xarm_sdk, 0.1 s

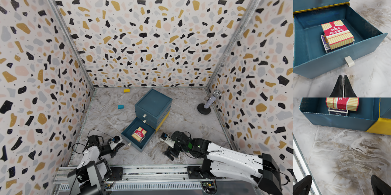R 133 -77 96, 29 49 -82, 87 -50 0, 94. L 161 215 54, 42 -78 -46, -88 -48 1, 5. Camera -121 67 885, 64 -2 -77, -1 -100 1
right.set_servo_cartesian([132.8, -76.7, 95.6, 179.9, -34.6, 60.0])
right.set_gripper_position(842)
left.set_servo_cartesian([161.4, 215.2, 53.6, 178.8, -62.7, -60.3])
left.set_gripper_position(43)

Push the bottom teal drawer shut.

right.set_servo_cartesian([132.7, -76.5, 95.8, 179.9, -34.5, 59.9])
right.set_gripper_position(849)
left.set_servo_cartesian([175.1, 213.6, 53.5, 176.7, -62.6, -56.5])
left.set_gripper_position(35)
